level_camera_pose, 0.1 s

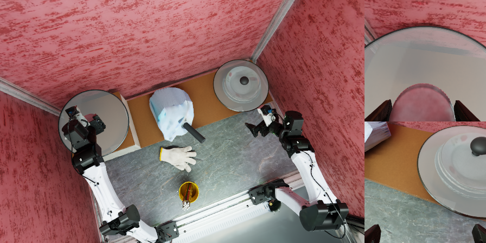R 346 868 248, -51 62 60, 77 0 64, 96. L -416 773 214, -39 60 70, 88 1 48, 70. Camera 1064, -1 97 26, 100 1 0
R586717312449562560577500564096 L396693304461560570588501548070

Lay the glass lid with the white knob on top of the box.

R586717312449562560576501564097 L395700304462561569588500548030
